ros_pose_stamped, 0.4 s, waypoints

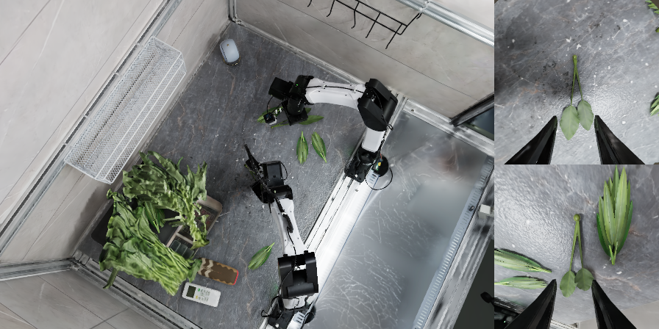R 319 -291 61, -2 0 -100, 76 -65 -2, 50. L 289 -6 74, 32 -15 -94, -37 -93 2, 53. Camera 235 199 1312, 11 -19 -98, -86 -50 0
right_pose: {position: {x: 0.3188, y: -0.2907, z: 0.0606}, orientation: {x: -0.908, y: -0.418, z: 0.010, w: 0.005}}
right_gripper: {position: 0.0502}
left_pose: {position: {x: 0.2888, y: -0.0063, z: 0.0739}, orientation: {x: 0.966, y: -0.185, z: 0.173, w: 0.045}}
left_gripper: {position: 0.0531}

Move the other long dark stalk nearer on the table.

right_pose: {position: {x: 0.3202, y: -0.2906, z: 0.0601}, orientation: {x: -0.909, y: -0.417, z: 0.010, w: 0.003}}
right_gripper: {position: 0.0505}
left_pose: {position: {x: 0.2883, y: -0.0008, z: 0.0600}, orientation: {x: 0.970, y: -0.183, z: 0.159, w: 0.025}}
left_gripper: {position: 0.0539}
